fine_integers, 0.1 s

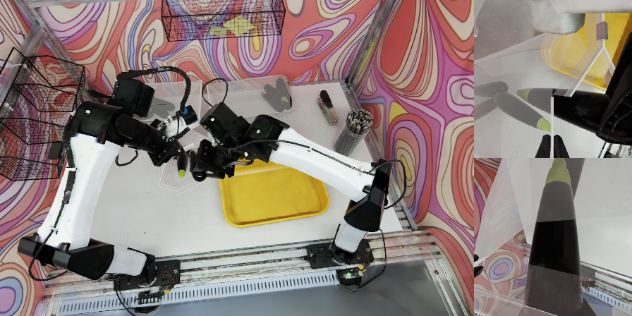R 208 99 267, 6 67 -74, -15 -73 -67, 34. L 252 143 303, 20 -44 -87, -90 -43 1, 1. Camera -114 14 865, 50 -3 -86, -10 -99 -3
20796,9871,26712,-23942,2112,15,3410,25247,14263,30252,23730,-14844,6043,116

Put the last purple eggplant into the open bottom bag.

20796,9871,26712,-23942,2112,15,4924,25257,14287,30230,23743,-14843,6045,0
